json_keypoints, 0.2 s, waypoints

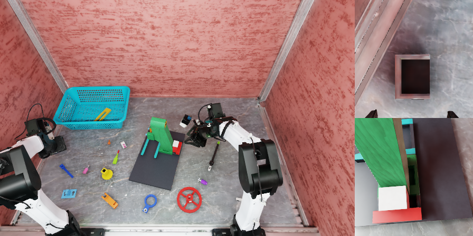R 387 -121 110, 20 69 -70, 95 -30 -3, 40. L 365 494 51, 43 22 -88, 45 -89 0, 56. Camera -123 -66 882, 63 -1 -78, 0 -100 1
{"right": {"points": [363.2, -203.2, 194.1, 358.1, -111.5, 111.3, 415.0, -129.6, 109.4]}, "left": {"points": [314.0, 467.6, 156.5, 382.4, 459.5, 51.1, 348.1, 527.7, 51.2]}}

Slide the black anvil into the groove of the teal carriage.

{"right": {"points": [406.6, -224.1, 205.1, 428.7, -151.0, 107.9, 469.7, -193.5, 103.3]}, "left": {"points": [330.8, 477.9, 128.6, 400.8, 470.3, 24.4, 367.4, 537.8, 24.2]}}
